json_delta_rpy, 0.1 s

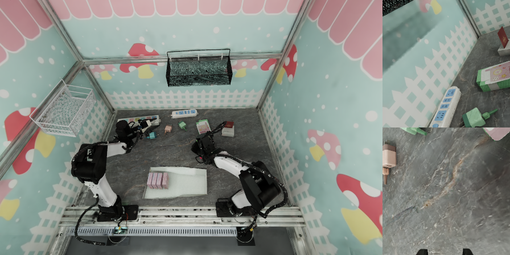R 322 -110 93, 61 37 -70, -26 -74 -62, 26. L 436 113 202, 50 -86 0, -73 -42 -54, 34. Camera -152 -93 922, 60 0 -80, -3 -100 -2

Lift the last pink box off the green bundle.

{"right": {"position": {"x": 2.8, "y": -5.8, "z": 0.1}, "rotation": {"roll": 2.0, "pitch": -0.2, "yaw": -2.5}, "grip": 0.27}, "left": {"position": {"x": 7.3, "y": -12.5, "z": 1.2}, "rotation": {"roll": -0.1, "pitch": 0.0, "yaw": -2.6}}}
